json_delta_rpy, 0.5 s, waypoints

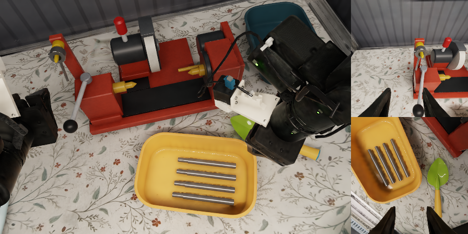R 225 -163 176, 20 20 -96, 71 -71 0, 46. L 359 198 256, 92 -4 -39, -5 -100 -1, 47. Camera 61 -12 625, 48 -4 -88, -22 -97 -8

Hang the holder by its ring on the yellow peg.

{"right": {"position": {"x": 0.2, "y": 0.1, "z": 0.0}, "rotation": {"roll": 0.1, "pitch": 0.0, "yaw": -0.1}}, "left": {"position": {"x": -1.3, "y": 0.8, "z": -1.5}, "rotation": {"roll": -0.2, "pitch": 0.3, "yaw": 0.2}}}
